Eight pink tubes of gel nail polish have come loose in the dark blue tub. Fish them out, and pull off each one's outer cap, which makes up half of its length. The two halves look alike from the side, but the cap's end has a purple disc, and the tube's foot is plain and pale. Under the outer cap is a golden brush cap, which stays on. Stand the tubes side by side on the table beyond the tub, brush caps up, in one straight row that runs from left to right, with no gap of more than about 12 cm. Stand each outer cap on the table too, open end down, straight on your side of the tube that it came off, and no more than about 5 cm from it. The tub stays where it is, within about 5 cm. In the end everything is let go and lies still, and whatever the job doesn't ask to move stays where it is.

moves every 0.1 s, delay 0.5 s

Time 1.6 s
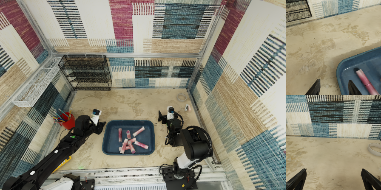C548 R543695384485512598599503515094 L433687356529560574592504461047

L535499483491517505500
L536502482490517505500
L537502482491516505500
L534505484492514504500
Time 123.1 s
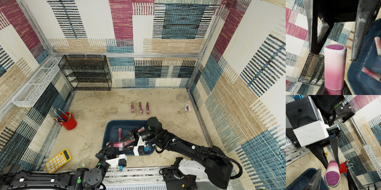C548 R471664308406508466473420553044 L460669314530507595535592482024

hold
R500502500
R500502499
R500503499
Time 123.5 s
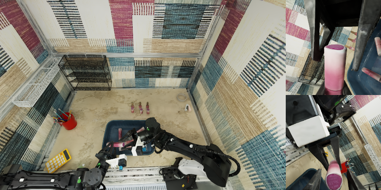C548 R470664308406508466473420554044 L460669314530507595535592482024

R501503499
R501503500
R501502500
hold
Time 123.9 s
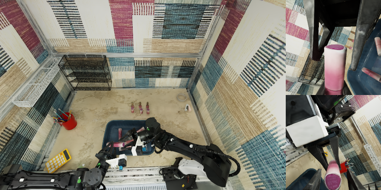C548 R470664309406508467474420554044 L460669314530507595535592482024

hold
hold
hold
R500500500500500500460
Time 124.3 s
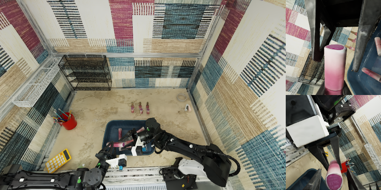C548 R470664308406508467473421555044 L460669314530507595535592482024

R500500500500500500460
R500500500501500500477
R500500500500500500477
R500500500500500500477
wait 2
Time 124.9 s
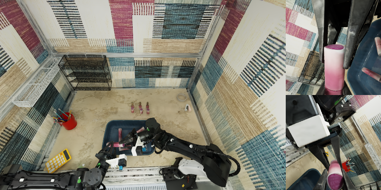C548 R470665308406508466473421555024 L460669314529507595535592482024

L500500500500500501519
L500500500500500501519
L500500500500500501517
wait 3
L499501500498496502500
L498502499496491502500
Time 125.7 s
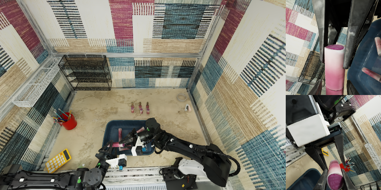C548 R470665309406508467473421555024 L460669314529507595535592482042

L497502499496489502500
L494506499496487502500
L489509500496488503500
L489508500497488503500
L488507500498489503500
L488507500498490503500
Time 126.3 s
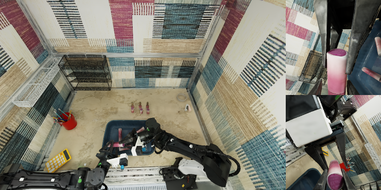C548 R470665309406508467473421555024 L462667313526510596535592481042

L487507500499490503500
L486506500499490503500
L487504500500492503500
L487503500502495503500
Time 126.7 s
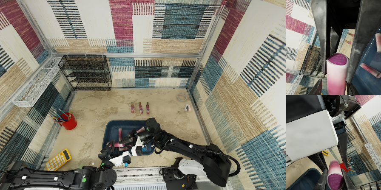C548 R470665309406508467473421555024 L462667313516515598535591480042

L487501500503497502500
L489500500503498502500
L490499500503498502500
L492499500503498502500
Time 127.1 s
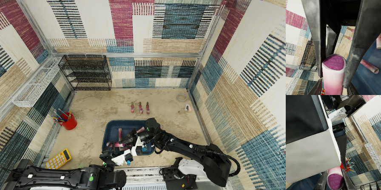C548 R470665309406508467473421555024 L462669313508520598536591479042

L494500500502499502500
L497500500
hold
hold
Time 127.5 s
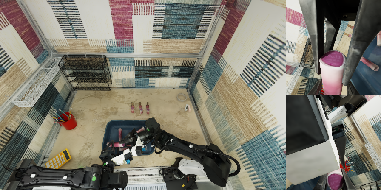C548 R470665309406508467473421555024 L460669313506519598536591480042

hold
hold
hold
hold
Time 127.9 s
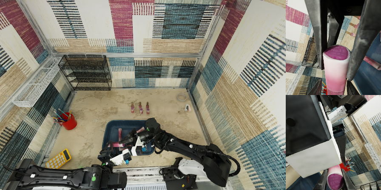C548 R470665309406508467473421555024 L459669313505518598535592482042

L500501500500500500460
L500501500500500500460
L500500500500500500477
L500500500500500500477
L500500500500500500477
hold
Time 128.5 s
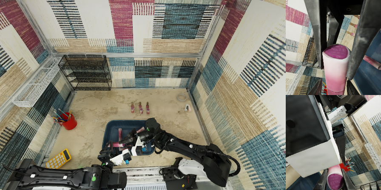C548 R470665309406508467474421555024 L459669313505518598534592482024

hold
R505498499 L495502501500499500490
R511496499 L489505501499497501490
R517493498 L481508502498496501490
R521491496501500500490 L476509504498494502490
R520492496 L476510504498494503490
R514497496 L482508503498496502490
R511500498 L485508503498497502490
R510501501 L487507503498498501490
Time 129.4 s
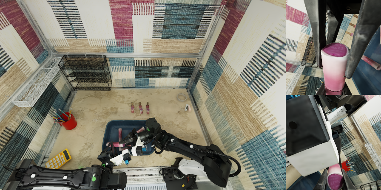C548 R472664308406509467473421556024 L458670313505518598536591482024

R511501502 L488505503
R511499502 L490505503
R511498501 L491505503
R510497501 L492505503
